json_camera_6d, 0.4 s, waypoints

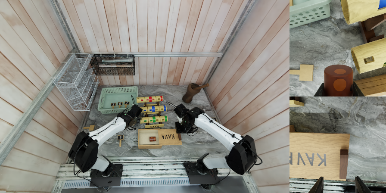R 242 241 807, -5 61 79, 100 0 6, 44. L -76 184 873, 6 21 97, 98 18 -10, 34. Camera 904, 0 -63 -77
{"right": {"position": [0.242, 0.241, 0.807], "rotation": [-0.039, -0.792, 0.609, 0.998, -0.002, 0.062], "gripper": 0.044}, "left": {"position": [-0.076, 0.184, 0.873], "rotation": [0.193, -0.961, 0.198, 0.979, 0.176, -0.102], "gripper": 0.034}}

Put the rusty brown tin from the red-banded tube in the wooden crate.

{"right": {"position": [0.250, 0.249, 0.804], "rotation": [-0.034, -0.769, 0.638, 0.999, -0.023, 0.025], "gripper": 0.044}, "left": {"position": [-0.068, 0.209, 0.850], "rotation": [-0.158, -0.962, 0.223, 0.982, -0.129, 0.139], "gripper": 0.023}}
